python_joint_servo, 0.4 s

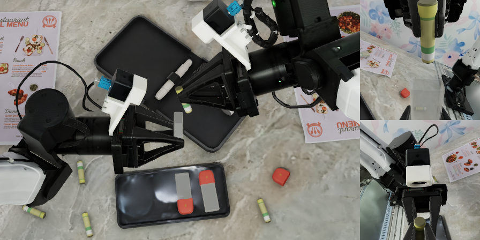R joints 24 92 72 -33 -67 -20, 274 -19 254, -16 94 -31, 87 -2 -50, 9. L joints -30 98 29 67 61 -23, 235 1 178, -1 -100 -1, -90 1 44, 25. Camera 3 -4 850, 36 0 -93, 0 -100 0
right.servo_j([0.417, 1.609, 1.255, -0.583, -1.171, -0.354])
right.gripper.move(0.009)
left.servo_j([-0.517, 1.712, 0.500, 1.177, 1.059, -0.409])
left.gripper.move(0.025)

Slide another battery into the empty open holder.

right.servo_j([0.444, 1.564, 1.162, -0.372, -1.150, -0.267])
right.gripper.move(0.000)
left.servo_j([-0.517, 1.712, 0.499, 1.176, 1.060, -0.409])
left.gripper.move(0.000)
